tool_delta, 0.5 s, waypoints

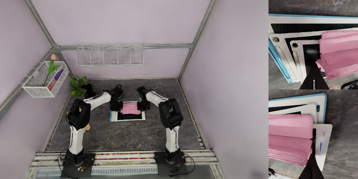R 58 842 458, -20 98 -2, 98 20 5, 0. L -124 844 460, 20 98 0, 98 -20 5, 0. Camera 874, 0 77 64, 100 0 0

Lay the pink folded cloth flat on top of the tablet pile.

R500500502499500500500 L500499501501500500500
